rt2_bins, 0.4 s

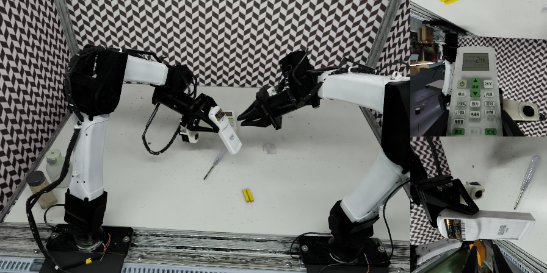R 269 -65 192, 10 81 -58, -18 -56 -81, 13. L 276 -1 173, -38 -89 -26, 92 -37 -9, 53. Camera -393 4 707, 75 4 -66, 5 -100 0

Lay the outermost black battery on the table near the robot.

0 129 138 128 126 142 104 221 130 127 126 128 128 128 222
